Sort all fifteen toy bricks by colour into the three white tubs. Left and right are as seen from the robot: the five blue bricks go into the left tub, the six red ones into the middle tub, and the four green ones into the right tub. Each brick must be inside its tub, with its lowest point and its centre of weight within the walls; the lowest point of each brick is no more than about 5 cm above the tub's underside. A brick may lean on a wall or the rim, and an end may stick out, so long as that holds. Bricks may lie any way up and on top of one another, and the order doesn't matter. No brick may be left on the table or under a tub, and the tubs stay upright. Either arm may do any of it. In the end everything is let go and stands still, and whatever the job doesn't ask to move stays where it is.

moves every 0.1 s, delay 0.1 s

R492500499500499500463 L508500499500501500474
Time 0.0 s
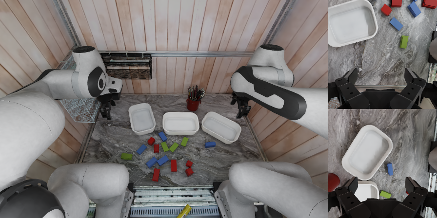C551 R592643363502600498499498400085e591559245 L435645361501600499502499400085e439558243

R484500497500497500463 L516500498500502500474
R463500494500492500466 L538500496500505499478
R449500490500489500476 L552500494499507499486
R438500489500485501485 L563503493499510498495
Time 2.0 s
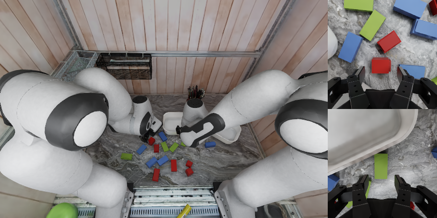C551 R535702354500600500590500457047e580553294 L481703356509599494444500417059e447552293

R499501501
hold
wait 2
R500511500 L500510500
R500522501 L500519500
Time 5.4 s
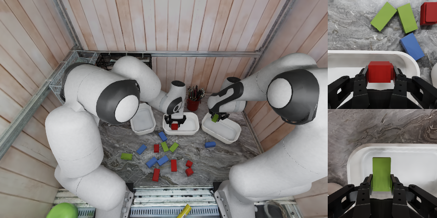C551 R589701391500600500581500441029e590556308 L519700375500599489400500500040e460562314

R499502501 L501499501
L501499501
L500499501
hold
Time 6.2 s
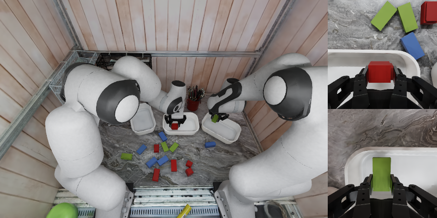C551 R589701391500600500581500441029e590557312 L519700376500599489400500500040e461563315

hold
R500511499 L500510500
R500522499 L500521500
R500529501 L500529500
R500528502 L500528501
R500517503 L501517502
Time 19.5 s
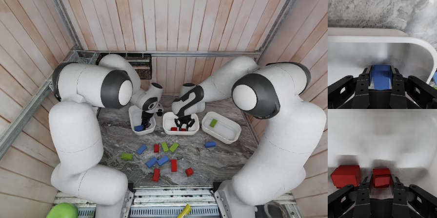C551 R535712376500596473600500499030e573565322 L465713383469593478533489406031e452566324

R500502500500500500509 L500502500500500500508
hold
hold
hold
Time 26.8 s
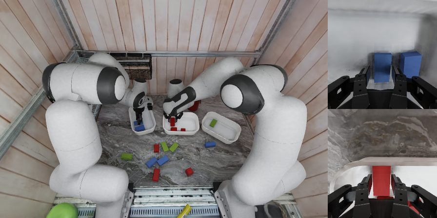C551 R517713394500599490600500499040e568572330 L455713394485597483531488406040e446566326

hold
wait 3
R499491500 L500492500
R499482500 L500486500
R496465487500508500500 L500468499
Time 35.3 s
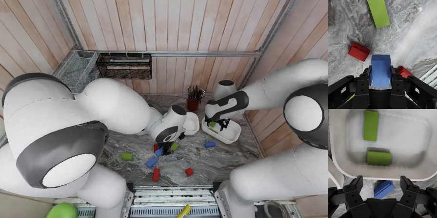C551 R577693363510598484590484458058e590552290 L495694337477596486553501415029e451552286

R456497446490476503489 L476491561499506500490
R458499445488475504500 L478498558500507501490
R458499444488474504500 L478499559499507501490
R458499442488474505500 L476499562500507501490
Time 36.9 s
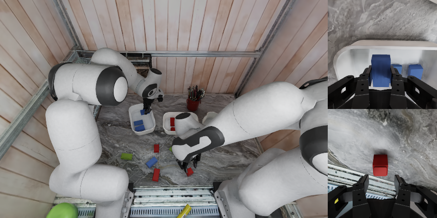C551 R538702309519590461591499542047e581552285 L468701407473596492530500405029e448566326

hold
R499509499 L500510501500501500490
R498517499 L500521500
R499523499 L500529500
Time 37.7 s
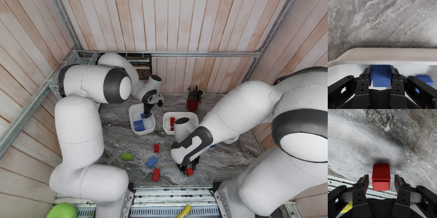C551 R538711309519590460591499542047e573554294 L468713407473596492529500404029e449571332

R500502500500500501460 L500503501500500500511
R500502500500500500460 L500501501500500500511
R500501500500500500466 L501501501500500500505
R500501500500500500470
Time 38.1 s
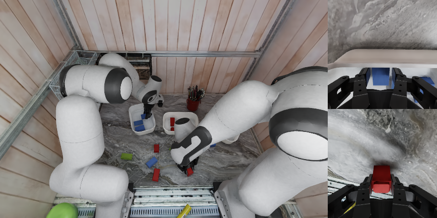C551 R537712309518590460591500542030e573554294 L468713407473596492529500404040e449572333

R500501500500500500470
R500501500500500500470
hold
R500491500 L500492500
R500481501 L500483499
R501459511501502500490 L504464487501493499500
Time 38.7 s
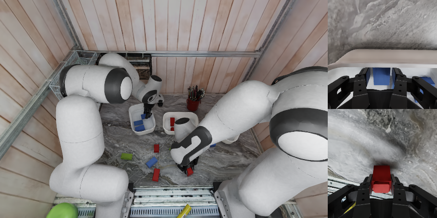C551 R537709309518590460591500542030e577553290 L468710408473596492529501404040e449569329

R504445521503504500490 L508453474502487498500
R507450543505508500490 L515459454503478497508
R508464557506510500490 L519473442504470496508
R509484568506512500490 L523491434503464496506
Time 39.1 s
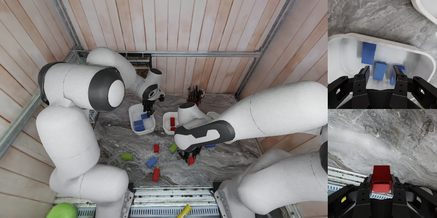C551 R539690325513593466595499531029e587551281 L473695392479597489558503419049e448560314

R508492569506513500490 L522495435504462496500
R506498569506513501490 L522498436502462497500
R506500569506513501490 L522500435502461497500
R507502569505512501490 L522505436500464498500
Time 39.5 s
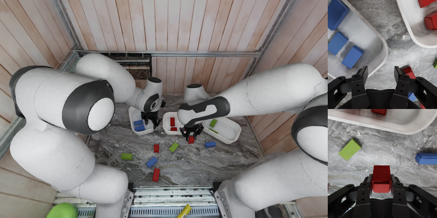C551 R542689354504596472599499511029e584552292 L482694365491598483594502465049e448553297

R507504568505510501490 L522508438500468498500
R505512551503507501490 L516515454499478499500
R504518535502504500490 L511520471500486499500
R501516513 L504518489500492499500
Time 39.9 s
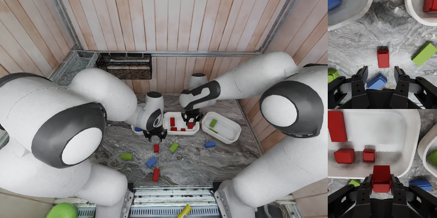C551 R544694376500597477600500500029e580556305 L489699346499598481600501500049e448552289

R500510505 L502513496500496499500
L500504499
hold
R500498500
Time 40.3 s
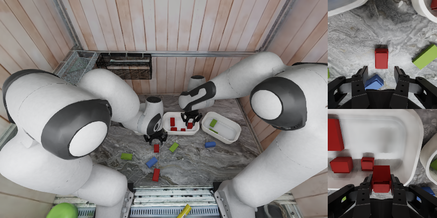C551 R544697377500597477600500500029e578557309 L489702345500598481600500503049e449552291

R500497500
R500497500
R501498499
hold
hold
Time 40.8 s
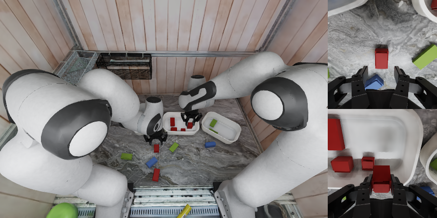C551 R544697377500597477600500500029e578557310 L489702344500598481600500503049e450553293

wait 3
R500510500 L500511500
R500519500 L500521500
R500527501 L500529500
R499525501 L500527501
R498515501 L501517502
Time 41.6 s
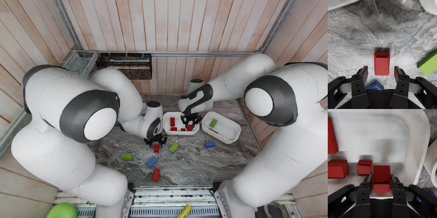C551 R545705377501597477600499500029e576559314 L489712344501598481600500503049e452555301

R498509501 L501510502
R498504501500501501514 L500505502500501500460
R498504501500501501510 L500503501500501500460
R499502501500500501510 L500503501500500500460
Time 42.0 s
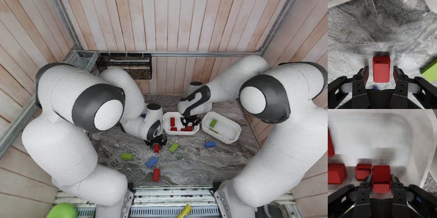C551 R544708377501597478600499499035e575561316 L489714344501598481600500502037e453556305

R499502500 L500501501500500501464
L500501500500500501471
L500501500500500501471
L500501500499500500471
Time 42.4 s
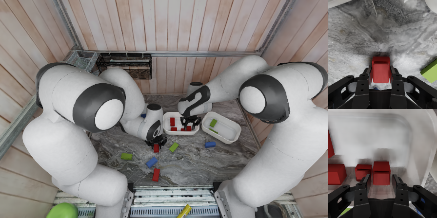C551 R544708377501597478600499500040e575561316 L489714344500598481600500503029e453556306

hold
hold
hold
hold
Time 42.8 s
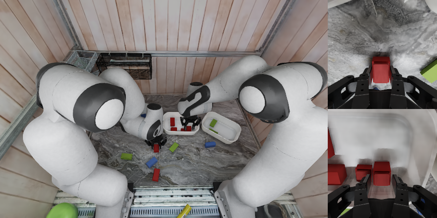C551 R544708377500597478600500500040e576560316 L489714344500598481600500502029e453556304

hold
R500492501 L500493500
R500484500 L500486500
R504469496500504499500 L505466506501498500490
R508461492500508497500 L510451510501496500490
R523469482501521493500 L523452523500492500490
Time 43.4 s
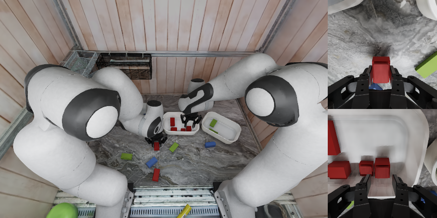C551 R545698376499598478600499493040e579557309 L491703347501598482600500506029e451554299

R533481474502533489500 L532462533499488500490
R537495470504537487500 L541481543499486500490
R532497474505537487500 L540489544500485501490
R529499477505537488500 L542496545500485501490
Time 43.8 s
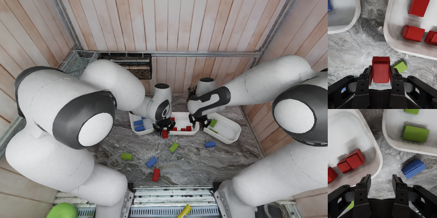C551 R558693365505598481581485443040e586553295 L506693363505598482597500526029e452555300

R531501477505537489500 L542498545500485501490
R532505475506537489500 L542503545499487501490
R532508473507537489500 L539507544499488500490
R526514479506529491500 L529513531499492500490
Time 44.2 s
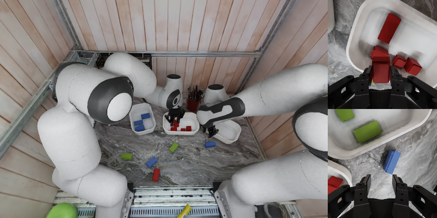C551 R571695355510598483534481408040e589551286 L524695381509598483589500545029e458562316

R520518484505522494500 L518516520500495501490
R510516493503513497500 L507512507
R504512497502505498500 L504506505
R500504501
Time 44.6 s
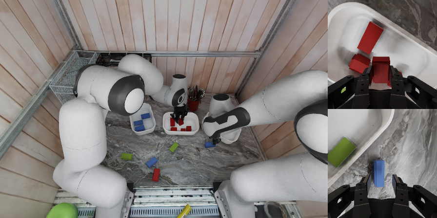C551 R576701351512598486513484402040e589551285 L528701386509598483587501549029e462568324

L500498501
L501497500
L501497500
L501497500
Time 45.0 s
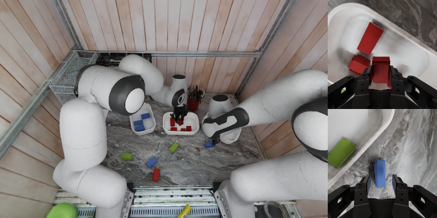C551 R576701351512598486512485402040e589551286 L528701386509598483587501549029e462569324

L501497500
L501497500
hold
hold
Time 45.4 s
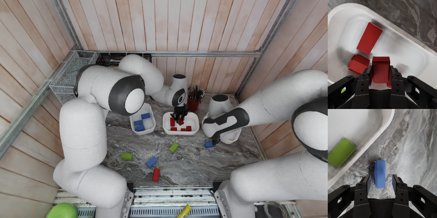C551 R576701351512598486512485402040e589551287 L529701386509598483587501549029e462569324

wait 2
R500510499 L500510500
R500520498 L500521500
R500528499 L500530501
R500527501 L500529502
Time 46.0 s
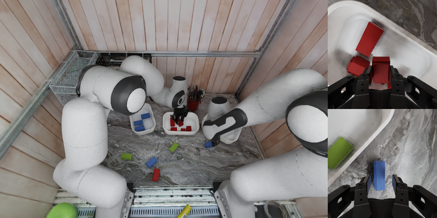C551 R576708350513598486512484402040e588552292 L528708386509598483587501549029e463571326

R500517502 L501517502
R499511502 L501510502
R499505502500500500460 L501505501500500499514
R499504501500500500460 L500505501500499499511
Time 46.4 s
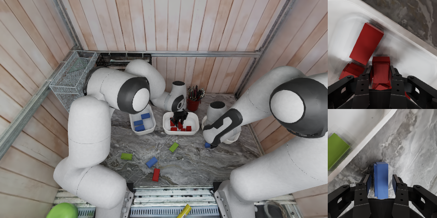C551 R576713350513598486512484402037e586554301 L528713386509598483587501549029e465574330

R500502501500500500463 L500503501500500499511
R500501501500500500473 L500501501500500500505
R500501501500500500478
R500501500500500500478
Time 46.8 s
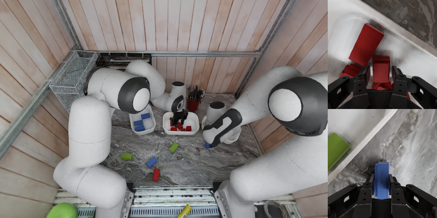C551 R576713350513598486512484402023e586554302 L528713386509598483587501550040e465574330

R500501500500500500478
hold
L500491500
L500482500
L499458500
L499442498
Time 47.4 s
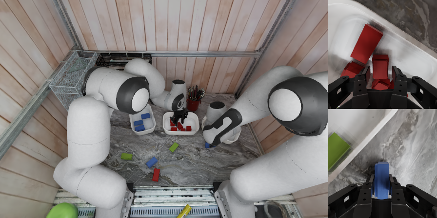C551 R576713350513598486512485402023e586554302 L529706387509598483587501550040e463570325

L497431496
L495431496
L492434496
L491433496
